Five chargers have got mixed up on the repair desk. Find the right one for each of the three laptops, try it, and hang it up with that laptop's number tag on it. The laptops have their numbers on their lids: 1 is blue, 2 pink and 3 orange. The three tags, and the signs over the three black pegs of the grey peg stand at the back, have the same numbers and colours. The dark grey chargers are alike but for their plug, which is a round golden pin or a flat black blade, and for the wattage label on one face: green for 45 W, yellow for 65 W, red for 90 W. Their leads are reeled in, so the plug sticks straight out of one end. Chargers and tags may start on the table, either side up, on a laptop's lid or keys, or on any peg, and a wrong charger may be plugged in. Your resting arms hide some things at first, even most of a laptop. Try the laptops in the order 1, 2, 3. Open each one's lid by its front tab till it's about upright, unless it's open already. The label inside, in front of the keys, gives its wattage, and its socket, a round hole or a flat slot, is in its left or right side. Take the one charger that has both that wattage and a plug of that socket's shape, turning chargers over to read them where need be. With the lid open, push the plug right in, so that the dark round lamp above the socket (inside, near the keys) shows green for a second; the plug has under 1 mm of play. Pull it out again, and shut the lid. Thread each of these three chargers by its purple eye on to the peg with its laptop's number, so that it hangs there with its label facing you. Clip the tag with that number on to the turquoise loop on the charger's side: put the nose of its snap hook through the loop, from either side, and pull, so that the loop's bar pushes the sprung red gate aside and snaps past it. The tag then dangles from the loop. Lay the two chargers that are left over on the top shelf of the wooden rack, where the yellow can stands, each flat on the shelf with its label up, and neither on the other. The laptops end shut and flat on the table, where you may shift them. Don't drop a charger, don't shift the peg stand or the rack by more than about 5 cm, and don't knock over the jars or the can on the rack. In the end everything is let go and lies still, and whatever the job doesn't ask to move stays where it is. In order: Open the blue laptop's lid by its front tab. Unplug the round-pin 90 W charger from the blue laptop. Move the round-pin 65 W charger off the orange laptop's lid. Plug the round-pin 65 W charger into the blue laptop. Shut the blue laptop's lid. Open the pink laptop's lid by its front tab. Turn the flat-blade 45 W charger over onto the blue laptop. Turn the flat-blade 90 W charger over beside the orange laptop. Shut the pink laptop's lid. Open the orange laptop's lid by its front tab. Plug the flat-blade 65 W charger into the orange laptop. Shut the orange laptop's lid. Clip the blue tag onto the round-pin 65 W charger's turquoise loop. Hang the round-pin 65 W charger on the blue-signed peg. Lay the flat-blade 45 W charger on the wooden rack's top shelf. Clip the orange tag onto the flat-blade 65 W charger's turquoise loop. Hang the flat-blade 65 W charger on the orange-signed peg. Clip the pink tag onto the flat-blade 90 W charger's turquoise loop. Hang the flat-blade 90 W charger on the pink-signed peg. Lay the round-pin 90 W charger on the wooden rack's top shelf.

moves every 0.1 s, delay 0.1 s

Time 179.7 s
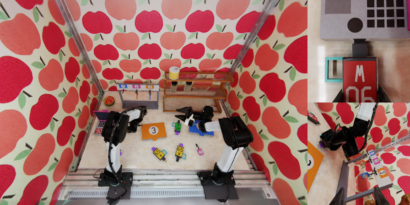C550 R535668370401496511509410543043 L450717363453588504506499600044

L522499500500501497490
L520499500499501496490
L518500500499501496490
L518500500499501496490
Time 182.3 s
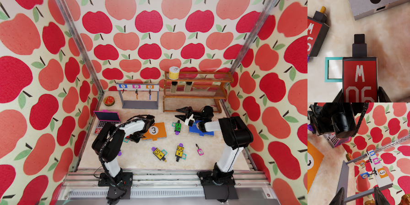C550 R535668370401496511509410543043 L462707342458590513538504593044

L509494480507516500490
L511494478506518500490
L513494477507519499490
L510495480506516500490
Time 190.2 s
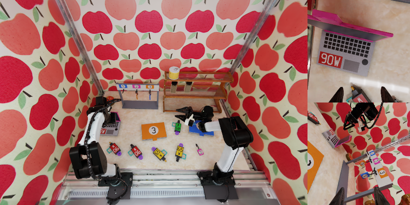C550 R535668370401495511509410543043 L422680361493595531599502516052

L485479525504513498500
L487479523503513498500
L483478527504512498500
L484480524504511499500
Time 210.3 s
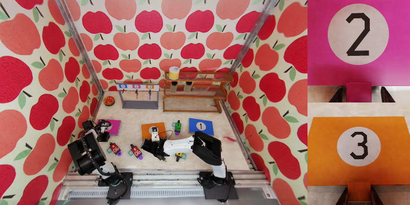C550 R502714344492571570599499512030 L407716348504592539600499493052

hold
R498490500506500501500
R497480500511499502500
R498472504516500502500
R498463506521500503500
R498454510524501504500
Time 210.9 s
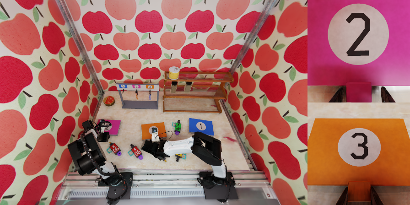C550 R502713344491568573599499513030 L407716348504592539600499493052

R498446513526501505500
R498439519528502505500
R498434524530503506500
R497432528532504507500
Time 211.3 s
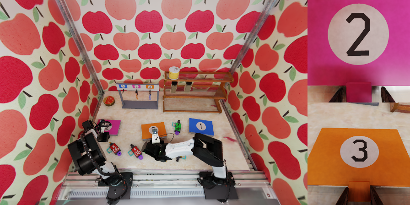C550 R502710345489558581599497516030 L407716348504592539600499493052

R496430530532505509500
R495430531532505510500
R495429533532506512500
R498437528526507512500
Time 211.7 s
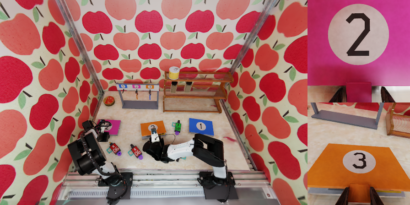C550 R500703350485541590598492520031 L407716348504592539600499493052

R500447522519507512500
R502459515513507511500
R504468510510507510500
R505471508508507509500
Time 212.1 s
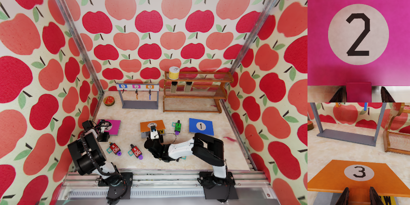C550 R498695354484529594598493519031 L407716348504592539600499493052

R505473508508506509500
R505475507507506509500
R505478506506506508500
R505482503504505506500
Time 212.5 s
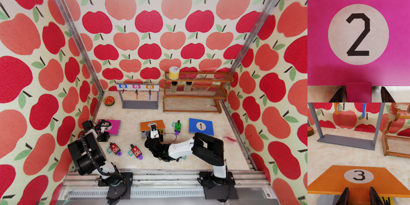C550 R498692355485524596598495517030 L407716348504592539600499493052

R504486502503504505500
R503489501502503504500
R502491501501502503500
R500493500
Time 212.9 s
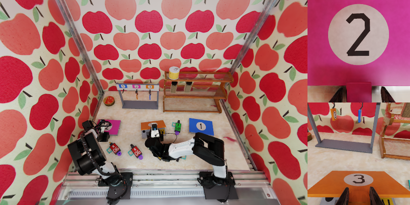C550 R500690356487521597599497513030 L407716348504592539600499493052

R499496500
R498498499
R497500499
R496501499
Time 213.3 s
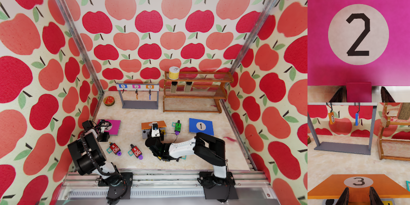C550 R500688356489520597599499511030 L407716348504592539600499493052

R496501499
R496501499
R496501499
R496501499
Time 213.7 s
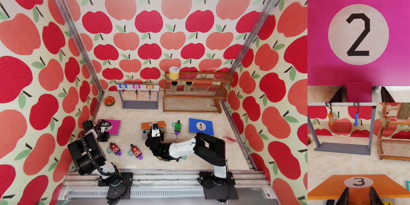C550 R501688356489520597599500511030 L407716348504592539600499493052

R496501499
R497501499
R497501499
R497497506493498499490 L499489495
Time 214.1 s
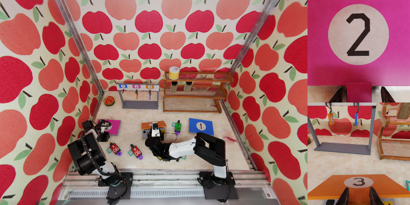C550 R500688356489520597599500511030 L407716348504592539600499493052

R496492513486498498490 L498477491
R495490518480497498490 L498466488
R495490520477497497490 L498460486
R496493519475497497490 L501474487
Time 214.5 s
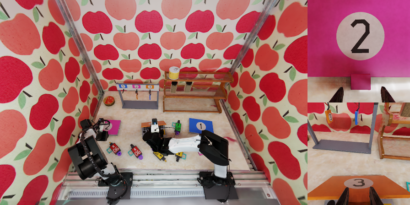C550 R499685361490532594599499511030 L406708348502592540600500494052

R497496518474498498490 L504490488497501498500
R497498518474498498490 L506501489496501497500
R497500518475499498490 L504503492497500498500
R497505512482499499490 L501501495
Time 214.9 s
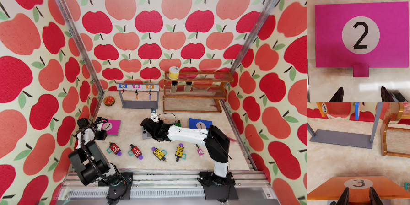C550 R499681368490555583599499512030 L406704346503592539600499494052

R497507511484500499490 L500500497
R496506510485499499490 L500500497
R494507512484499499490
R495507508488499500490
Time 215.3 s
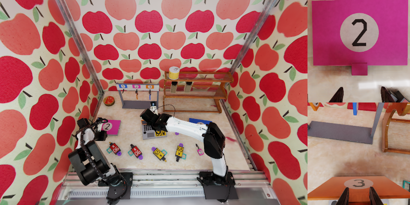C550 R499680373492569572599498512030 L407704345504592538600498494052

R495508507490499500490
R495508506490499500490
R495508508489499500490
R495509508489499500490
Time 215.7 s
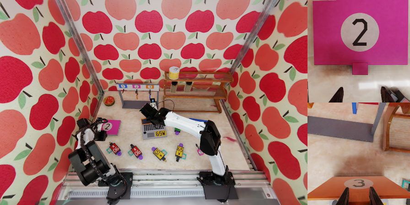C550 R498679375493574567599498512030 L406704345504592538600499494052

R495509507489499500490
R495509506491499500490
R495509503493499501490
R495509500495499501490
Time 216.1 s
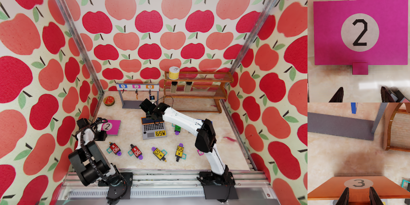C550 R498679378494579561599498512030 L406704345503592538600499494052

R495509499496499501490
R495509499496499501490
R496509499496499501490
R496509499496499501490
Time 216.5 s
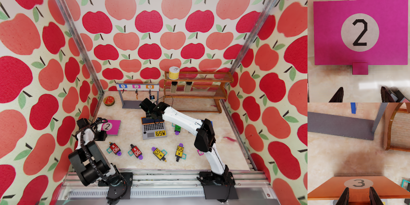C550 R498679378494579561599498512030 L406704345503592538600499494052

R496509498497499501490
R496509498497499501490
R496508498
R496508498
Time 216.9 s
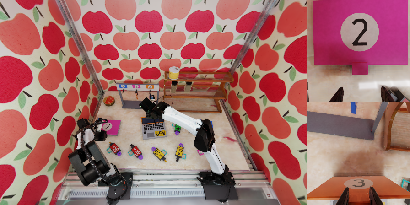C550 R498679378494580560599498512030 L407704345504592538600499494052

R497508498
R497508498
R497508498
R497507498
R497507498
R497507498
R497507498
R497507498
R497507498
R497507499
R497507498498500501523
R497507498498500501523
R500506499499499498516
R509503498501500493500
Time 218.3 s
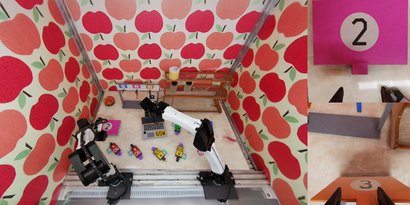C550 R495681379489581558599505511052 L407704345504592538600499494052

R510501498501500493500
R509502498501499493500
R509502498501499494500
R509502498501500494500
R509501499501500494500
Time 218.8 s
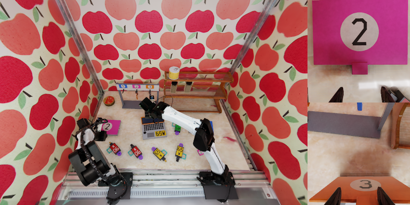C550 R495682378489581558599504512052 L407704345504592538600499494052

R507497500501501496500
R506497501
R503496502
R501496502
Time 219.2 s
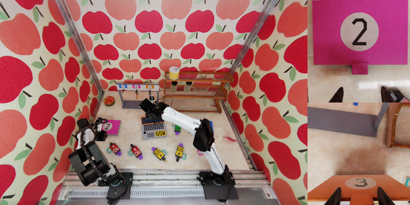C550 R497682378493581558599499512052 L407704345504592538600499494052

R499496502
R499496502
R499496502
R499498501
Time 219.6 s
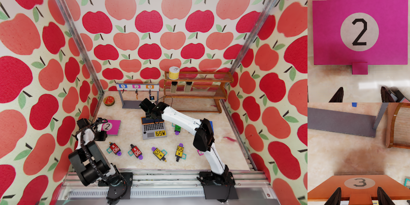C550 R497682378494581558599499512052 L407704345504592538600499494052

R499498501
hold
hold
hold
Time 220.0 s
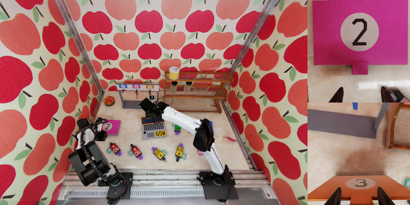C550 R497681378493581558599500512052 L407704345504592538600499494052

hold
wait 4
R499495495 L508498498500505500518
R499489491500499500500 L516496497500509500518
R499477486 L530491493500517500510
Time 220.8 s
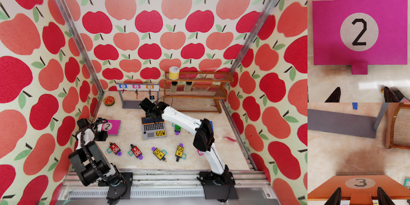C550 R497681378493581558599500512052 L407704344504592539600499493065

R500467481 L541489489498522500500
R500468484 L537493489498520499500
R512480477498503501518 L538494486496521499500
R525491470495506500518 L541495483495522499500
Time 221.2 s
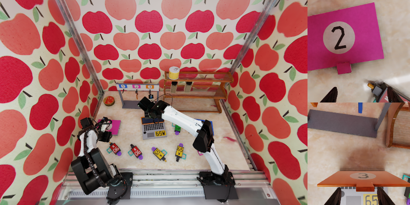C550 R496675374492581558599500513056 L415699344508591540597502476070

R526493472495506501510 L535496485496519499500
R526494470495508503500 L533495486496518499500
R525497469494509504500 L530497485496517498500
R529505464492509504500 L533496485495518499500
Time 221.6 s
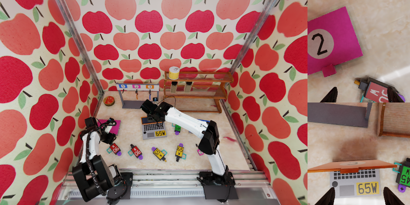C550 R504676367498585553600498507070 L424697341514592536591502459070

R522503470494507504500 L528496488496515499500
R522503469493508505500 L527495488497515499500
R522503468493509506500 L527494488497515499500
R527507463492509506500 L531492488497517499500
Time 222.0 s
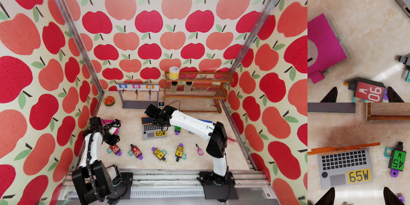C550 R513680359503588547600498498070 L432695339519593533584501446070

R521504469493508505500 L526492489497514499500
R520504470493508506500 L525491490498514499500
R521507469493508506500 L526489490498515500500
R529513463491509504500 L530486491499518500500
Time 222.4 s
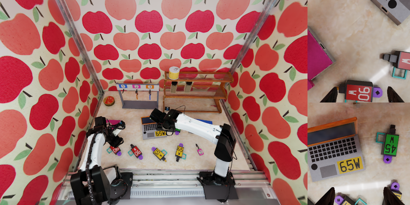C550 R522684350505592540599499489070 L441694336525593527574500433070

R521507469493508504500 L524487493499514500500
R519509471493508505500 L523488492499513500500
R521514469492508505500 L525488491498514500500
R527520464491509504500 L529486490498517500500
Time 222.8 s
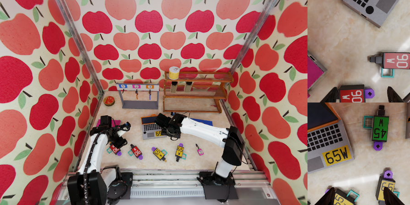C550 R528688343507594534598500482070 L448692335528593523565500424070

R520513472493507504500 L521487492499513500500
R517514475494507505500 L521488492499513501500
R516516476494507505500 L521489491499513501500
R519519475494507504500 L523488492499513501500
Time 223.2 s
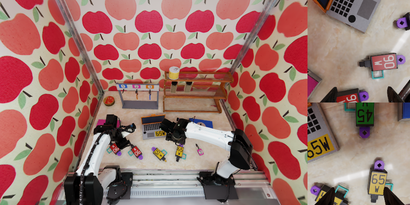C550 R536695335508596526597499474070 L457689333531593518551500414070

R516516478494506503500 L518489493499511501500
R512512482495506504500 L513490494499508501500
R509509485496505504500 L511492495498507501500
R509508486497504503500 L509493495498506501500
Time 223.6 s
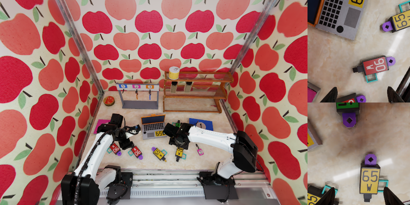C550 R541700330508597521595499469070 L462687331533593515542500409070

R508506487497503503500 L508494496498505501500
R508505488497503502500 L507494497498504501500
R508505489497503502500 L507494497498504501500
R509505489497502502500 L507494498499504501500
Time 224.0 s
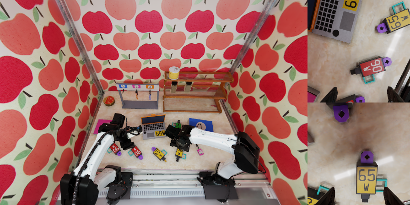C550 R542702328508598519594499467070 L464687331533593513538500408070

R509506488497502502500 L507495497499504501500
R508504489497502502500 L505495498498503501500
R505501491498502502500 L503495499
R504500493 L501495499
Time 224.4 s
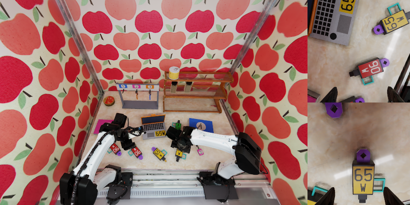C550 R543703326507598518594499466070 L466686330534593512535500406070

R504499493 L501496499
R505500493 L501496499
R505500493 L501497499
R505500494
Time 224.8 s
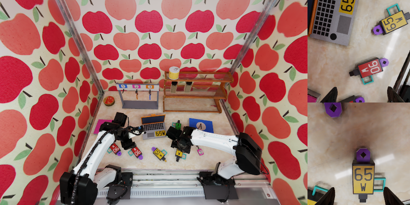C550 R543703326506598518594500465070 L466685330534593511535499406070

R503500497
R502500498
R502500498
R502500498
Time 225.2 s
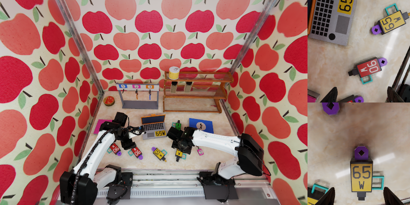C550 R544703325505598517593501464070 L466685330533594510534498406070

R502500499
hold
hold
hold
